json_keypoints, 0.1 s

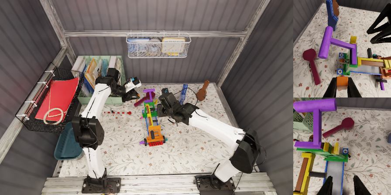R 358 -31 214, 66 24 -71, 21 -97 -13, 32. L 423 112 250, 15 -78 -61, -98 -20 2, 15. Camera -107 67 894, 63 -1 -78, -2 -100 0
{"right": {"points": [279.0, -59.6, 299.8, 353.0, -6.0, 217.8, 363.8, -56.3, 211.2]}, "left": {"points": [404.9, 206.1, 322.5, 405.6, 108.7, 250.1, 439.8, 115.9, 249.3]}}

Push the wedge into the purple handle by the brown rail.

{"right": {"points": [279.0, -59.6, 299.8, 353.0, -5.9, 217.8, 363.8, -56.4, 211.2]}, "left": {"points": [409.4, 188.4, 335.2, 416.2, 84.3, 275.0, 435.9, 87.5, 275.1]}}
